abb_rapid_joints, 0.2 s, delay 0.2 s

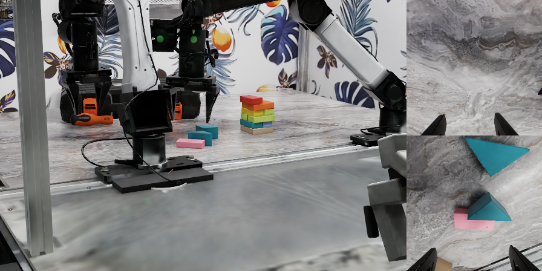R joints 69 137 125 -76 -1 106, 169 135 72, -1 3 -100, -61 -79 -2, 77. L joints 3 101 74 -63 1 4, 317 324 82, -1 -1 -100, -1 -100 1, 52. Camera -1104 759 360, 87 -45 -23, -46 -89 0
T_ROB_R: MoveAbsJ [69.1,136.9,125.3,-76.4,-0.5,106.3], vmax, fine, tool0;
T_ROB_R: g_MoveTo 76.7;
T_ROB_L: MoveAbsJ [3.0,101.5,74.4,-62.8,0.7,4.3], vmax, fine, tool0;
T_ROB_L: g_MoveTo 51.9;

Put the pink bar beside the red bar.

T_ROB_R: MoveAbsJ [69.8,139.9,123.1,-72.7,-0.1,110.4], vmax, fine, tool0;
T_ROB_R: g_MoveTo 77.4;
